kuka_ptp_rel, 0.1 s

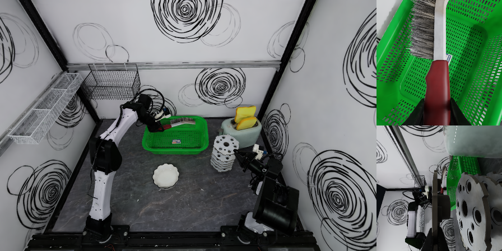R joints -29 81 17 65 -71 92, 314 -291 185, 73 68 0, -1 1 -100, 6. L joints -16 132 131 -66 23 46, 496 97 155, 23 -48 -85, -91 -41 -2, 31. Camera -148 -69 882, 67 1 -74, 0 -100 -1

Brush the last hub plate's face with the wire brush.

R: PTP_REL {A1 0.20, A2 -0.20, A3 0.07, A4 -0.81, A5 0.33, A6 -0.56}
R: GRIP(0.0)
L: PTP_REL {A1 0.02, A2 0.17, A3 0.25, A4 -0.27, A5 0.12, A6 0.03}
L: GRIP(0.0)
